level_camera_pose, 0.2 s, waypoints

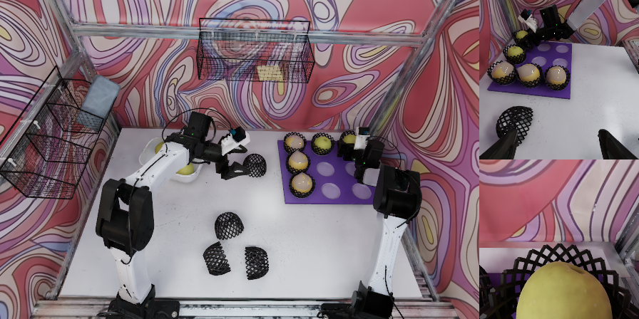R 491 834 756, -1 31 95, 100 0 1, 89. L 34 664 520, 89 45 9, 11 -2 -99, 80. Camera 886, 2 78 62, 100 -3 0
R623709439499531595600500501089 L508666380589545509511498401080

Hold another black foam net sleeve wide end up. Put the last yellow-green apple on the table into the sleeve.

R623711439499531595600500501078 L503668383585550517522495403080
